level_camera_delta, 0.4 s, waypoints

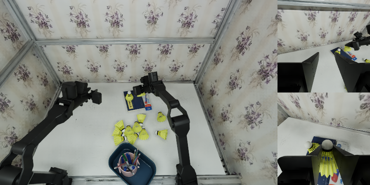R 17 780 692, -52 63 57, 83 24 50, 21. L -257 622 539, 30 40 87, 95 -4 -32, 41. Camera 889, 1 77 64, 100 -1 0

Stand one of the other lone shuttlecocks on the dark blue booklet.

R494502506513500503491 L500500500500500500501
